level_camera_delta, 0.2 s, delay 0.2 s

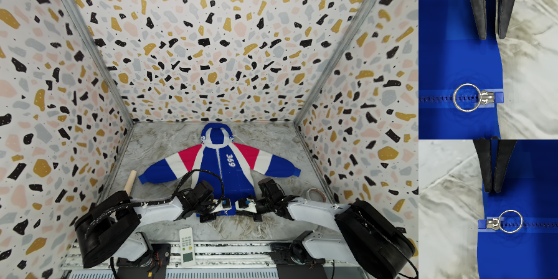R 143 759 212, -79 61 -5, -6 -1 100, 10. L 47 758 212, 64 77 3, 5 0 -100, 3. Camera 790, 1 76 65, 100 -1 0

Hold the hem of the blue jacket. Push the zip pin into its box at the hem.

R500500500500500500490 L502500490500500499497
